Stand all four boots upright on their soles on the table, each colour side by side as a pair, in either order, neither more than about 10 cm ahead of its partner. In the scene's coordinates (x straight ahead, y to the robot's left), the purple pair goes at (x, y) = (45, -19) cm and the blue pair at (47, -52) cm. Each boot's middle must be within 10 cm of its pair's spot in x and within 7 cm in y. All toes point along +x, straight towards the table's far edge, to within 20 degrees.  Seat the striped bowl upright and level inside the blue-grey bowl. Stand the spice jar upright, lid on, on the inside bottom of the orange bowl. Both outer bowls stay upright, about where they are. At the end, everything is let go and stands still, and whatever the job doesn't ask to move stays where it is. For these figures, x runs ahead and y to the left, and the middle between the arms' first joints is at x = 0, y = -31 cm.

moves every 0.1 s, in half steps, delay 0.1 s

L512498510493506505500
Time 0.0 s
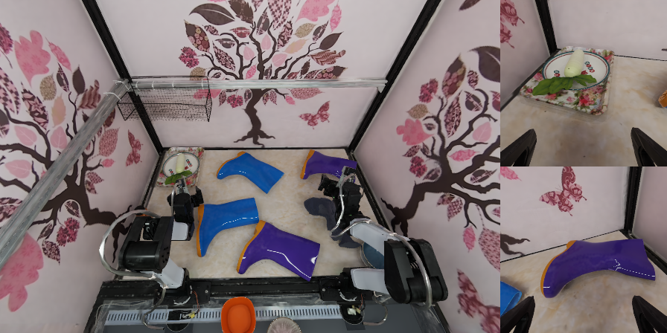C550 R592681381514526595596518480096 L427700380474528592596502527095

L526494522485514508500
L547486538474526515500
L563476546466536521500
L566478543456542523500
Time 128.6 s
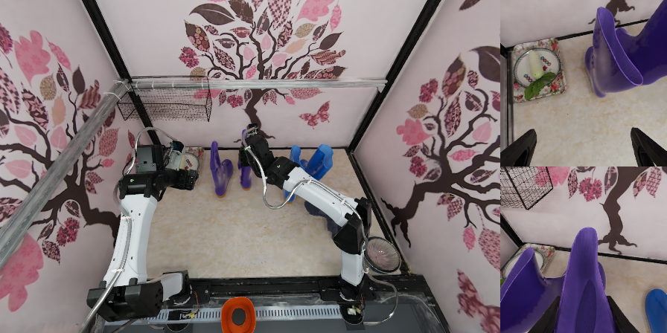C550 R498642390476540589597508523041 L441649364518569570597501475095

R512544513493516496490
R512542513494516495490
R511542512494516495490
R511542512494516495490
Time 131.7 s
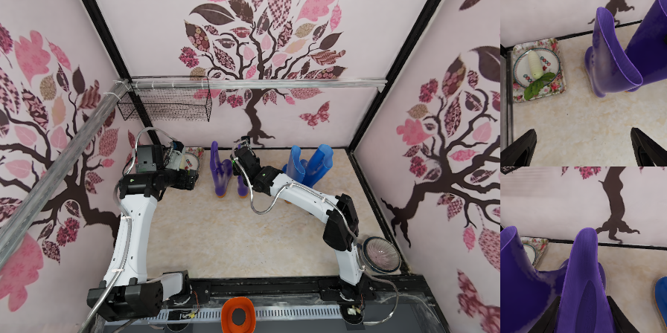C550 R493658391483543589599507516041 L441649364518569570597501475095

R493518505505504504490
R493520505505504504490
R495516503
R496516505
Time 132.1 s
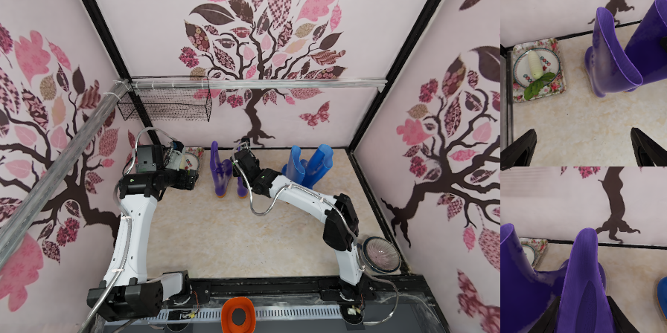C550 R492660391483541589599508515041 L441649364518569570597501475095

R497514503
R496514502
R496514502
R497514503
R497514503
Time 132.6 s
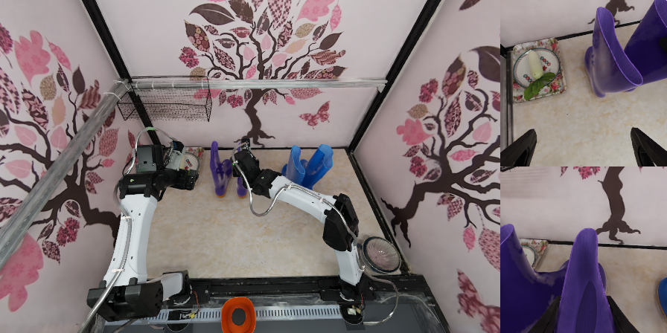C550 R492660391483541590599508515041 L441649364518569570597501475095

R497512503
R496512502
R497512500
R497510500
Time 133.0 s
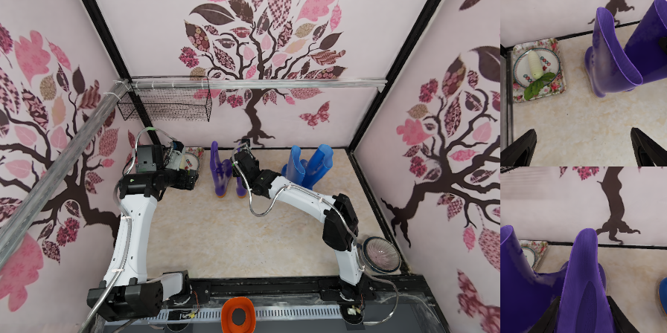C550 R492660392484540590599509514041 L441649364518569570597501475095

R499510502
R499510502
R499510502
R500510500
R500510500
R500510500
R500510500
R500510500
R500510500
R498508499
R498508499
R498508499
R498508499
R498508499
R498508499497498497522
R500508500497498497522
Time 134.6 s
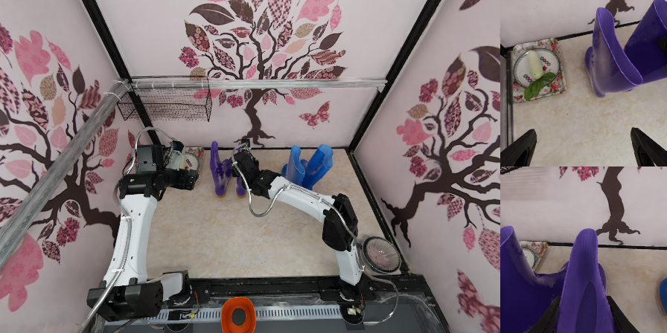C550 R492660392484540590599509514041 L441649364518569570597501475095

R498508499497498497520
R503508497
R505498497
R505498497
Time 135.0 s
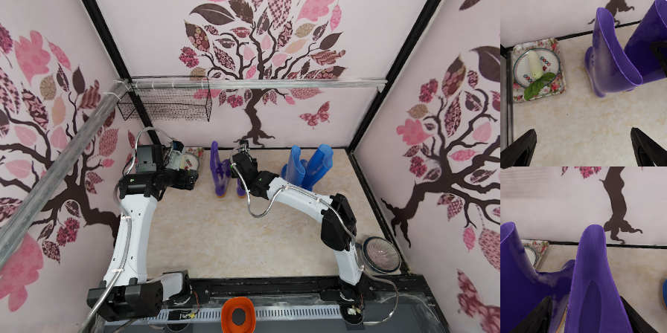C550 R490662391483540590599509514061 L441649364518569570597501475095

R505498497
R505498497
R509482471
R514468446
R515460436
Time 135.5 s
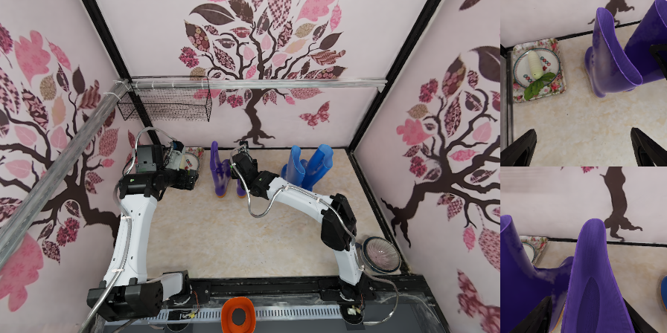C550 R491664390484543589599507515061 L441649364518569570597501475095

R517436422505502507500
R515418421509504511500
R520420425509506511500
R520436449511506509500
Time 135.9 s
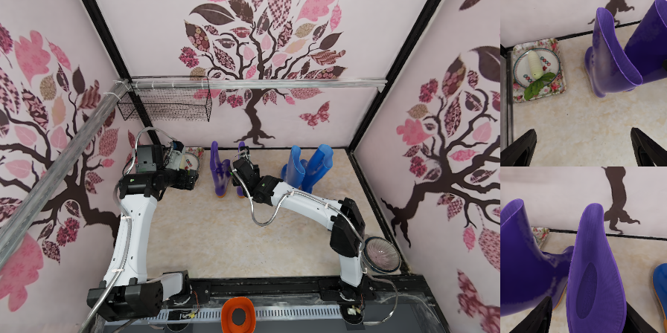C550 R492661380483545587598506517061 L441649364518569570597501475095

R520450459509508508500
R519460463506508505500
R517458462506506505500
R516452461508504507500
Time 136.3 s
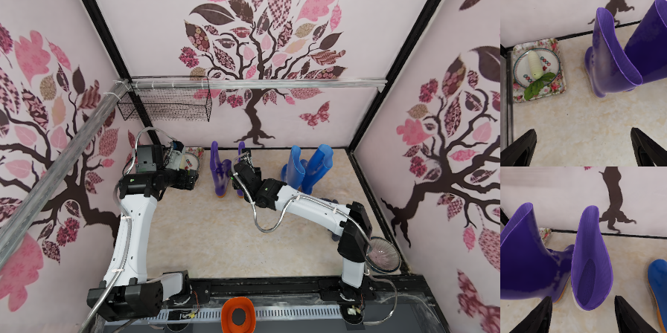C550 R494658375483545588599506516061 L441649364518569570597501475095

R519446466509506508500
R518448470511506509500
R516452472509506508500
R516456472509506508500
